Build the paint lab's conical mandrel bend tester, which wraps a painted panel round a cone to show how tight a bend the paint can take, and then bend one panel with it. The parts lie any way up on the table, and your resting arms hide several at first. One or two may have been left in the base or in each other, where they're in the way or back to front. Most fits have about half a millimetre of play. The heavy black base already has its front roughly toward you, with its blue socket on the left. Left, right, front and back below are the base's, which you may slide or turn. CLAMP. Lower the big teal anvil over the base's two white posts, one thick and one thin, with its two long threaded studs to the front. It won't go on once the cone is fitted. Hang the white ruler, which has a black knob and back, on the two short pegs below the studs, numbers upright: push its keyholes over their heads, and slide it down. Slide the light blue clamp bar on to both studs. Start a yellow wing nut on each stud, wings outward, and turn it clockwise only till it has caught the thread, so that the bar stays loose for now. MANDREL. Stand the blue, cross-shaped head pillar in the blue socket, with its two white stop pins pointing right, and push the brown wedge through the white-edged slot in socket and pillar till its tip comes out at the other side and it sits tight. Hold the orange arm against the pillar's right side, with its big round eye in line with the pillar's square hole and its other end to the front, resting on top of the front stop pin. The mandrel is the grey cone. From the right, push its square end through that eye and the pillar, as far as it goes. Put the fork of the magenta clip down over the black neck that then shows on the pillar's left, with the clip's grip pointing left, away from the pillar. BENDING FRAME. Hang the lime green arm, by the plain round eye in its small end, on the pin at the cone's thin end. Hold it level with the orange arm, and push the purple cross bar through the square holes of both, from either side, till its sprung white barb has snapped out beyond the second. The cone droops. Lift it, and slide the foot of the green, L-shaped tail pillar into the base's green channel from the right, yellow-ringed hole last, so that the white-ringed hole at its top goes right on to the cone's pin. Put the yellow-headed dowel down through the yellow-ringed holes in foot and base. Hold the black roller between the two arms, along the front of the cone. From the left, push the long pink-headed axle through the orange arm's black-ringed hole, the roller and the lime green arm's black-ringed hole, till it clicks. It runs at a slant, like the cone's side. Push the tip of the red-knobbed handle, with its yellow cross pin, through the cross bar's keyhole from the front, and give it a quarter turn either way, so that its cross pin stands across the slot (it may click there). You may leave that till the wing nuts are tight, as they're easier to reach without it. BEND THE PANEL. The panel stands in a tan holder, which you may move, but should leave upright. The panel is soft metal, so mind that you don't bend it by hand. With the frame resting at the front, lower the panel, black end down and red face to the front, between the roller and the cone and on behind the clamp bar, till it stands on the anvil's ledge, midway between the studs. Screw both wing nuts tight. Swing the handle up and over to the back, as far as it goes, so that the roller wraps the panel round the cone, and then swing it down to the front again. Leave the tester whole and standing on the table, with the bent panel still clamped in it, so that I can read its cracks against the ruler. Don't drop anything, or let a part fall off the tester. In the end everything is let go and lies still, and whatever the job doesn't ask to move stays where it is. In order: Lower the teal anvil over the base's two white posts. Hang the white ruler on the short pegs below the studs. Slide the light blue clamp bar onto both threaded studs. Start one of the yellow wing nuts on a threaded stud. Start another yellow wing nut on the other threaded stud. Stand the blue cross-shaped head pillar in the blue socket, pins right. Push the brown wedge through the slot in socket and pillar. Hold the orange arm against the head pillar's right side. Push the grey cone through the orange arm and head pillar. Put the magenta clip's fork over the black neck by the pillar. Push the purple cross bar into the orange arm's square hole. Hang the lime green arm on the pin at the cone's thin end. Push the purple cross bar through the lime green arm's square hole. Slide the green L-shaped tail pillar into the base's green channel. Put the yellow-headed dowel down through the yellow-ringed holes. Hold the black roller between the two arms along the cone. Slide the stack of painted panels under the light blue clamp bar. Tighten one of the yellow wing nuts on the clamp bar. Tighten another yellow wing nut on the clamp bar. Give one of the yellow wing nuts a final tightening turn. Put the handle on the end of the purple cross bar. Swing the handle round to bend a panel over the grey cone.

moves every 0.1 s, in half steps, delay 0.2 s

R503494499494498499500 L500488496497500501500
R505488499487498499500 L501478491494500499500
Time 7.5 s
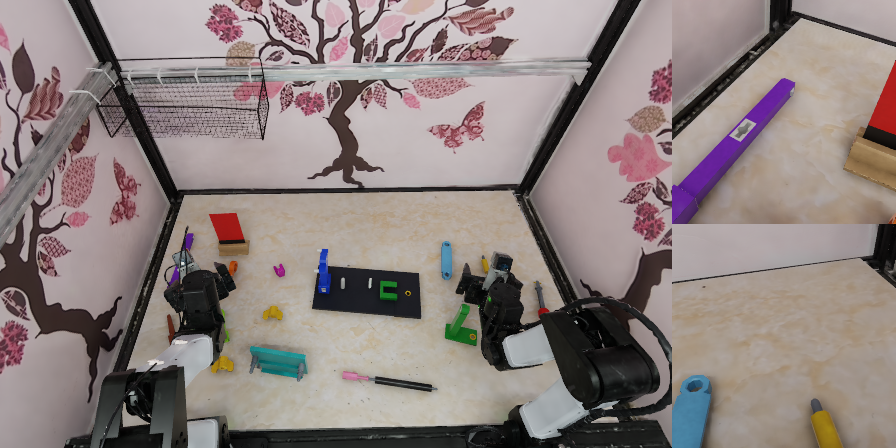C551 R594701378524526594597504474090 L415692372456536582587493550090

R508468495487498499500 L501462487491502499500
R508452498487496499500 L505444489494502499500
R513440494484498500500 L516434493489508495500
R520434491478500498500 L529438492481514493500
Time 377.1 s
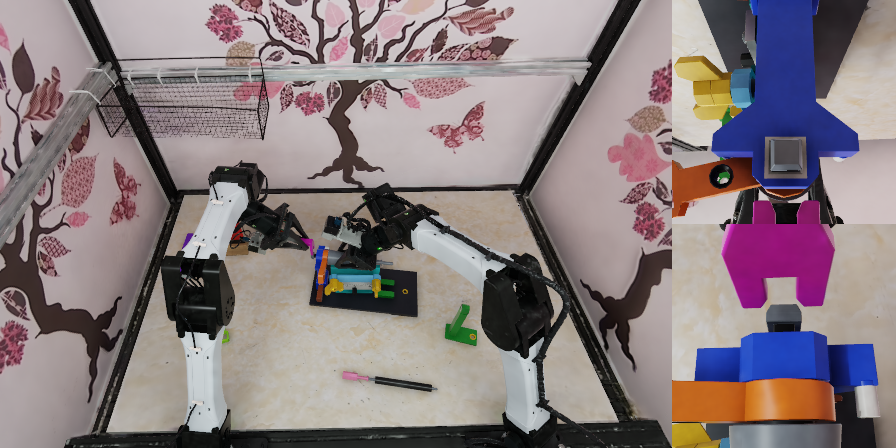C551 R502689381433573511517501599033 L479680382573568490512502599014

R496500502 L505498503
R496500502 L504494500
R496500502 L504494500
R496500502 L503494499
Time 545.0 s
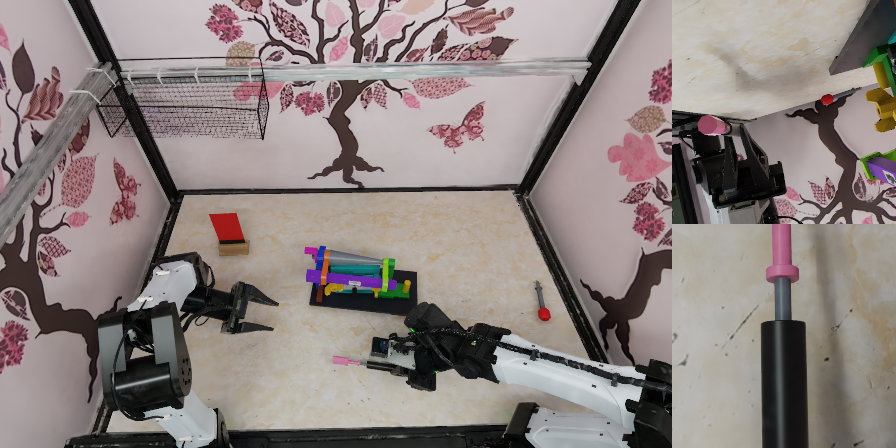C551 R531707321453587516520492598015 L463691343587550499515476596046

R440448557522504499490
R454462545515504498490
R458464542515502498490
R457466539514502499490
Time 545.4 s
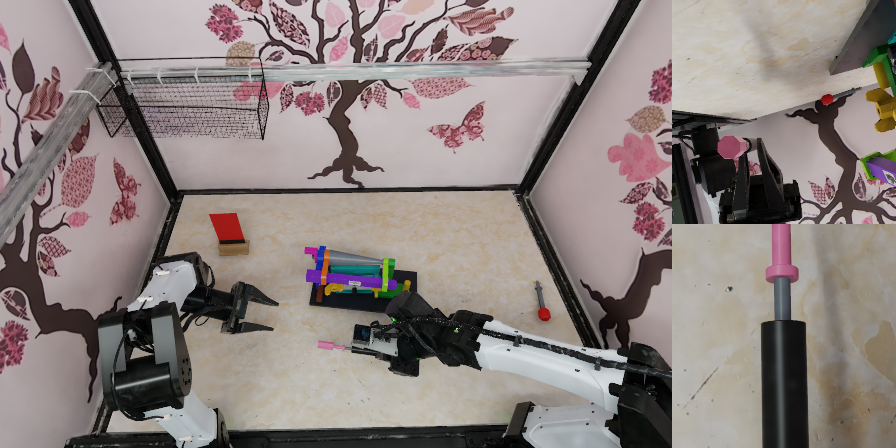C551 R522700328454586523519484597015 L463691343587550499515476596046

R455464538514500499490
R464470532513500501490
R471480529512500500490
R473490528511500497490
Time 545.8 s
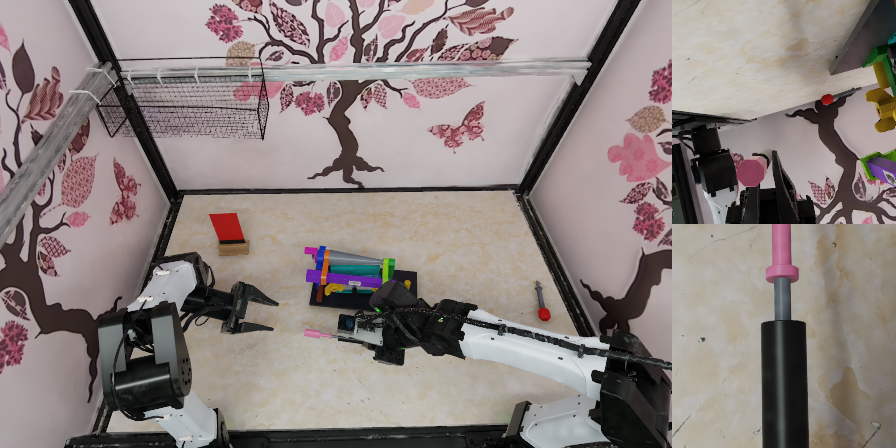C551 R515696332454585527519479596015 L463691343587550499515476596046

R472494527509500496490
R473492526510500499490
R475490525510500499490
R477490523512500500490
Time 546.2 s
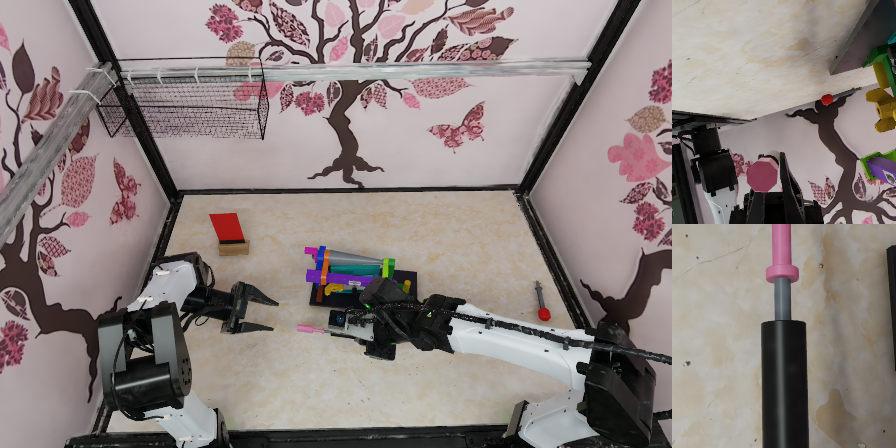C551 R511696335455585529519478596015 L463691343587550499515476596046

R475488525512500500490
R475490525511500502490
R478486524511500502490
R482486522510500504490
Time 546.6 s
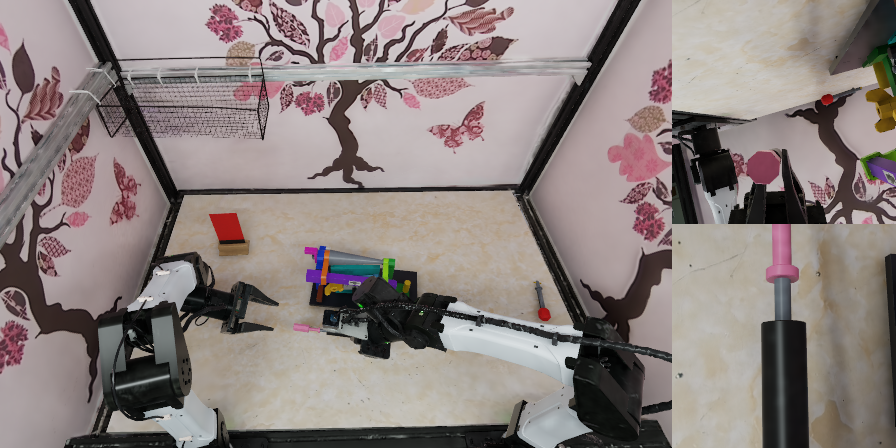C551 R509696336457585529518476595015 L463691343587550499515476596046

R486484519510500504490
R487486518510498504490
R487486518510498504490
R487486518510498504490
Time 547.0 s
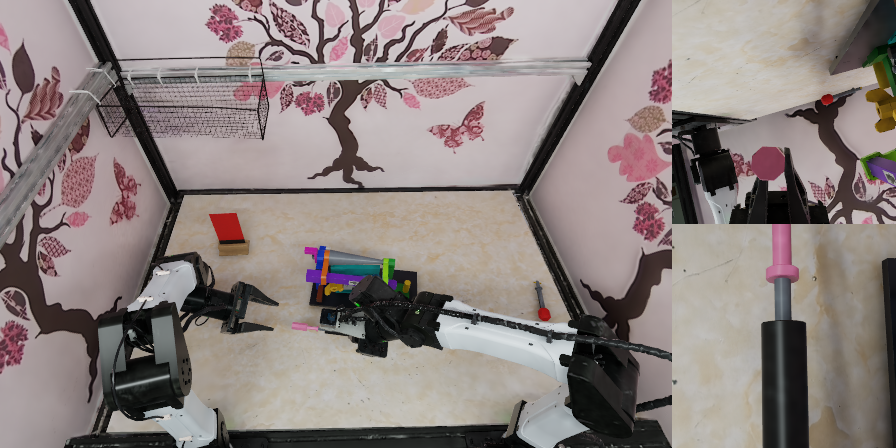C551 R509696336457585530518476595015 L463691343587550499515476596046

R488486516507500504490
R491490511505500503490
R496496507
hold
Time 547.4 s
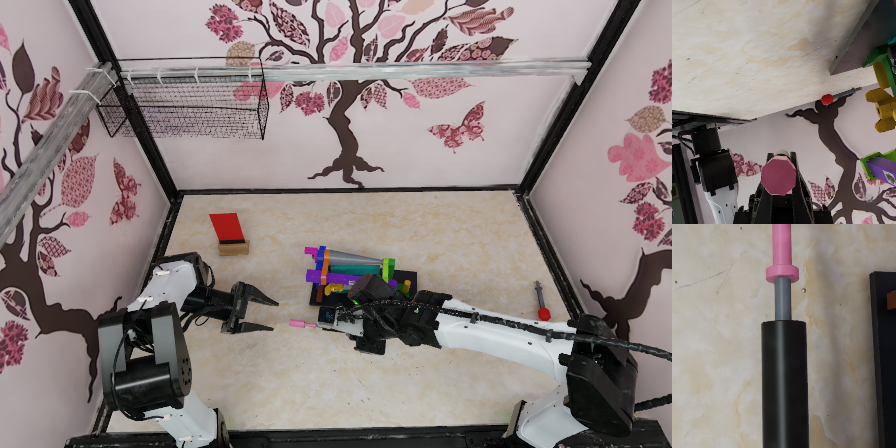C551 R507695338456584532518474595015 L463691343587550499515476596046

hold
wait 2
L514508511510492499500
L526516523520486498500
L541522513518490497500
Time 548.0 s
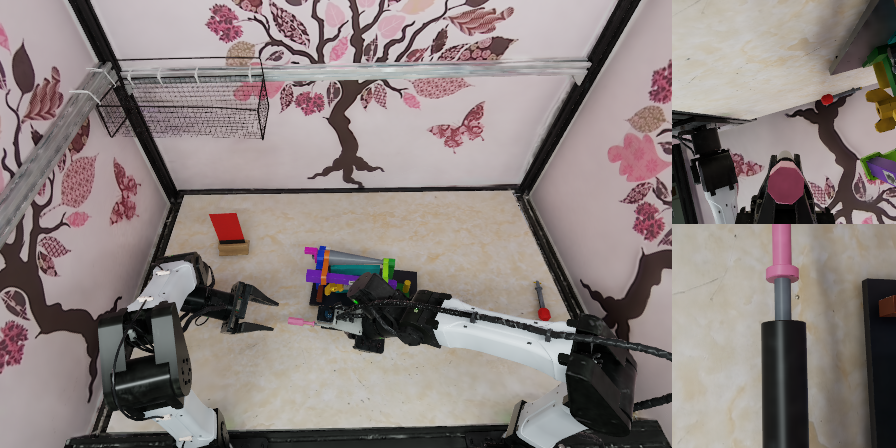C551 R507695339455583533518472594015 L463691343586550499515476596046

L545514507512494496500
L541508506507498493500
L527502505504496493500
L522500502504498493500
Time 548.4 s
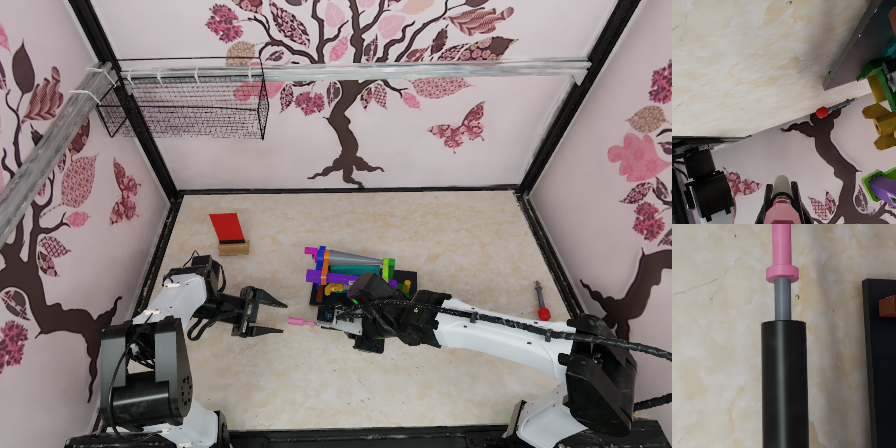C551 R507695339455583533518472594015 L468696343585552504514471595046

L522498499504498493500
L525498494505500491500
L524500491504502493500
L523498493507502493500
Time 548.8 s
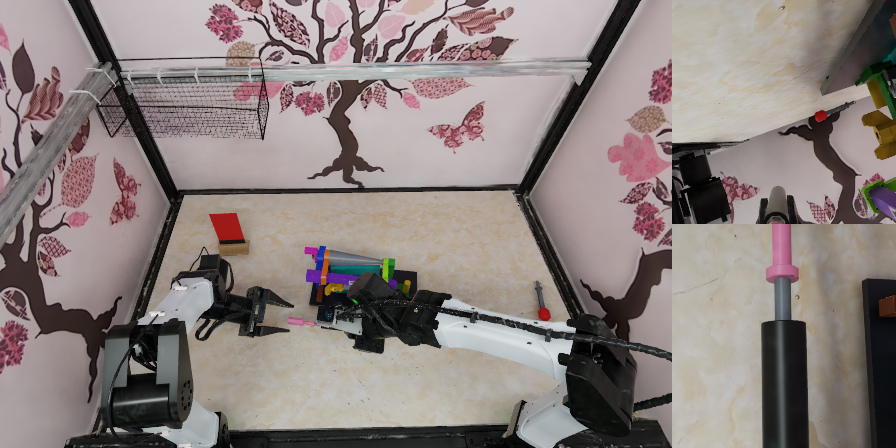C551 R507695339455583533518472594015 L471698344585552504513470595046

L523496493507502493500
L519496493507502493500
L514492492504500493500
L510490495504500493500
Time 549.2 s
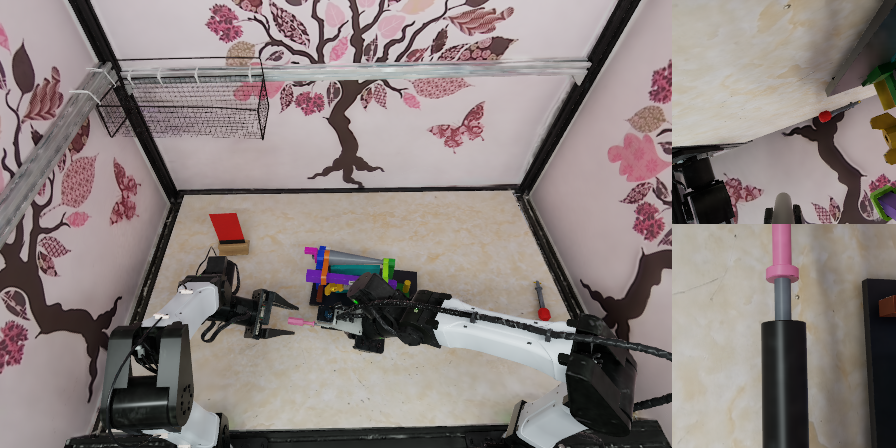C551 R507695339455583533518472594015 L473699344585552504515469594046

L509490494504500493500
L509492494504500493500
L508492491502502492500
L507492493501502494500
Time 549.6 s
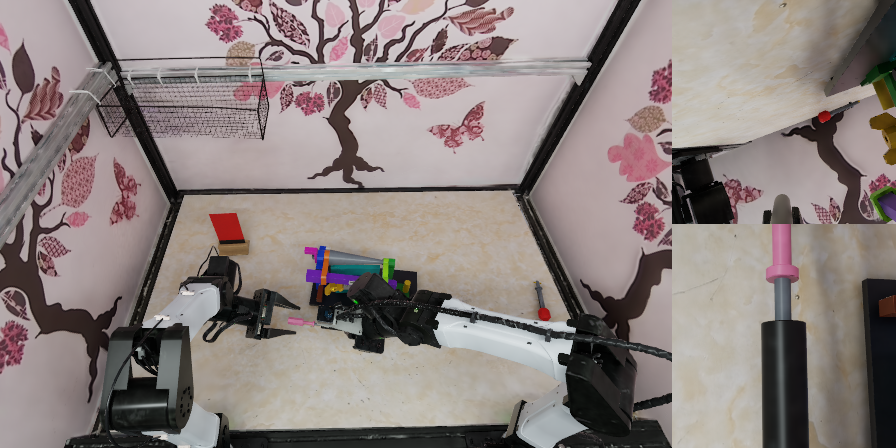C551 R507695339455583533518472594015 L474699344585552505514469594046

L505492496
L504496498
hold
hold
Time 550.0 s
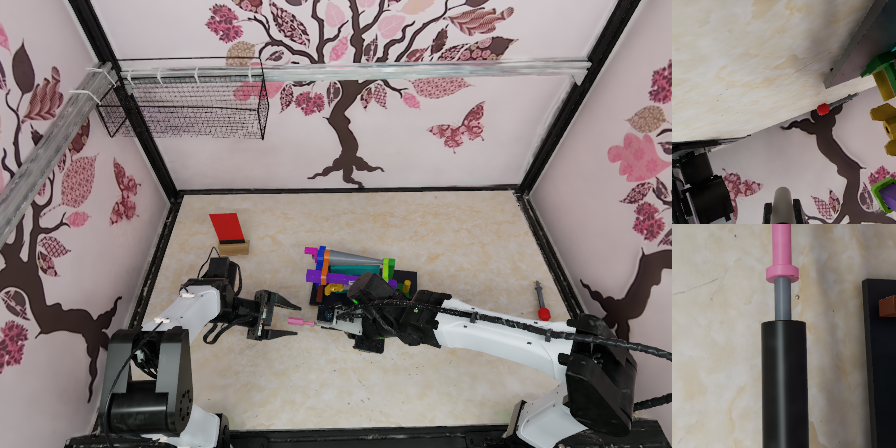C551 R507695339455583533518472594015 L475698343587550505514468594046

hold
L498502499500500500460
L498502499500500500460
L498502499500500500475
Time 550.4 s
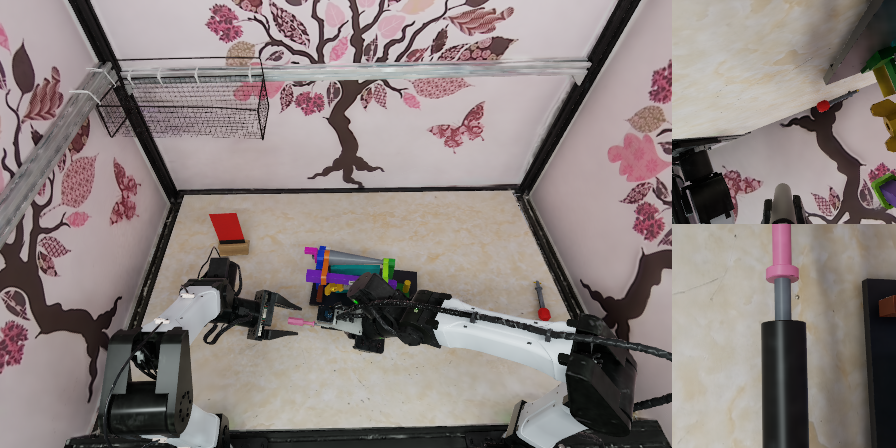C551 R507695339455583533518472594015 L475698343587549504514467594036

L499500502502500501486
L499500502502500501486
L499500502500500500486
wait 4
R510500499 L496500507
R520498498499502502490 L489502514
R523500497 L490500513
R527498498 L490498513
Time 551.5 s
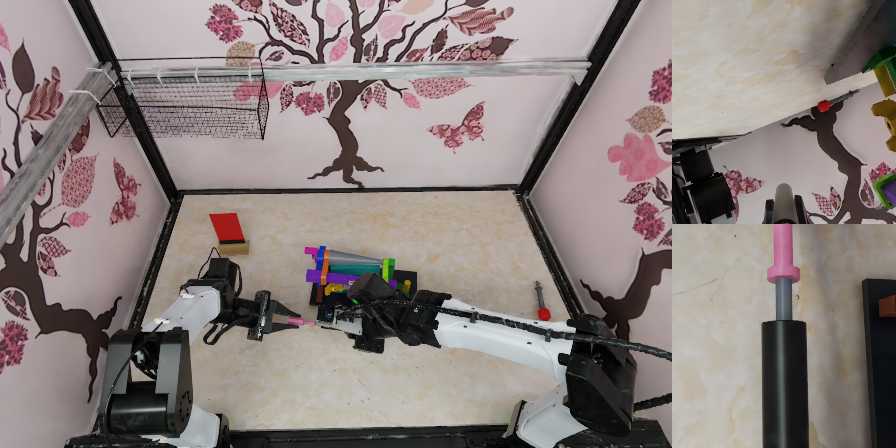C551 R507695339455583533518472594015 L475698343587549504514467593016

R528492496 L489494510
R528492496502498501490 L488494509
R534494495 L486494508503500499490
R537496492501498498490 L483496508
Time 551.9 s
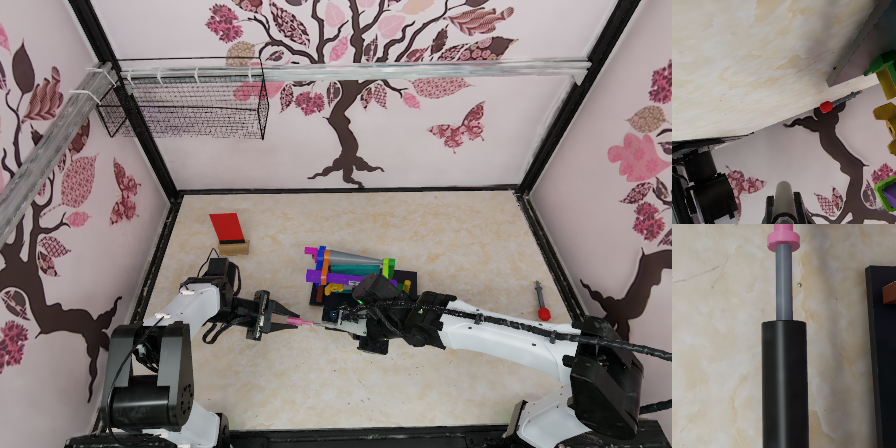C551 R509696338455583532519474595015 L474699343587549503515467593016

R543496491 L483494508
R546496490 L481494507
R551498489502496497490 L480496509
R549500488 L479496508
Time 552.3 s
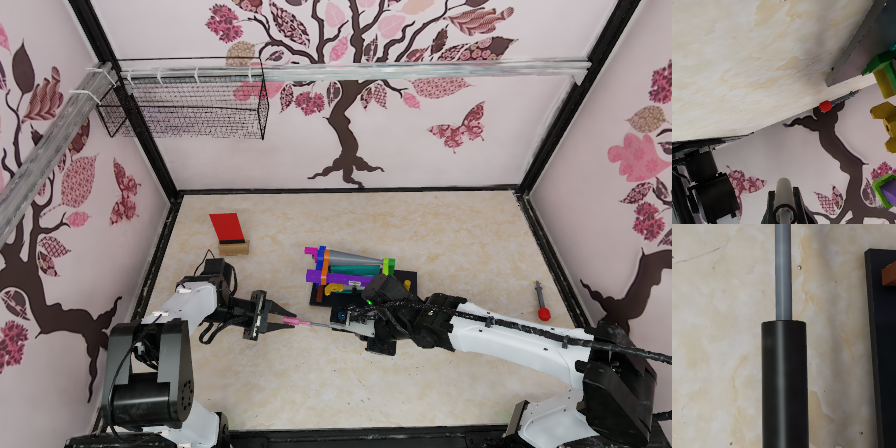C551 R513695337455583532519474595015 L472699343587549504515466593016

R547500489 L479496508
R548500487 L480496506
R549502485 L479498508
R559504484499496495490 L472502511
